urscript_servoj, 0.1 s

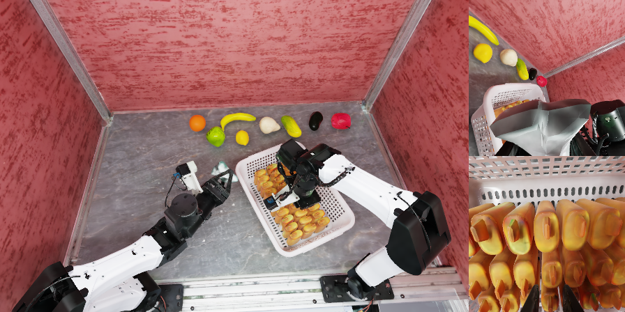R joints 33 90 71 -69 0 -77, 236 -151 112, 3 2 -100, 94 35 4, 18. L joints -46 63 24 34 -12 -63, 276 62 223, 82 -57 -9, -21 -43 88, 41. Camera -107 44 890, 56 -1 -83, -5 -100 -2
servoj([0.5817, 1.5786, 1.2441, -1.1974, -0.0057, -1.3520]) # right
rq_move(204) # right
servoj([-0.8078, 1.0962, 0.4157, 0.5971, -0.2086, -1.1018]) # left
rq_move(141) # left

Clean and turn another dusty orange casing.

servoj([0.5486, 1.4699, 1.1946, -1.2413, -0.0062, -1.3919]) # right
rq_move(203) # right
rq_move(171) # left
